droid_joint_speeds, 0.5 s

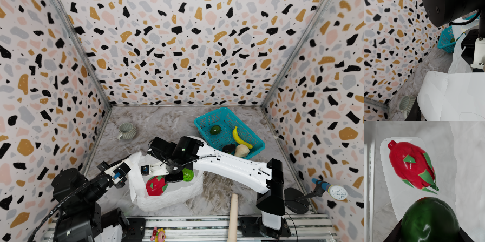R joints 67 115 112 -71 2 -33, 178 102 184, 14 24 -96, 97 15 17, 56. L joints 24 20 38 -38 55 52, 186 237 298, 83 -53 -18, -53 -62 -58, 7. Camera -54 60 794, 64 -2 -77, -1 -100 1

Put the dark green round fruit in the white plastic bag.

[0.03, 0.21, -0.15, 0.07, 0.17, 0.50, 0.56, 0.00, 0.00, 0.00, 0.00, 0.00, 0.00, 1.00]
